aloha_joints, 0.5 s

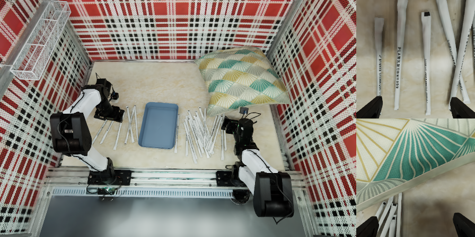R joints 1 52 5 19 3 7, 285 -310 74, 88 -4 -48, -10 -99 -9, 87. L joints 3 92 64 -61 0 11, 277 317 76, 0 1 -100, -16 -99 -1, 82. Camera -186 -32 944, 48 1 -88, 1 -100 -1
[0.048, 1.604, 1.114, -1.071, 0.000, 0.193, 0.94, 0.009, 0.909, 0.091, 0.327, 0.046, 0.120, 1.00]

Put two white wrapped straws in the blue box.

[0.086, 1.622, 1.046, -1.004, 0.007, 0.262, 0.95, 0.009, 0.909, 0.091, 0.327, 0.046, 0.120, 1.00]
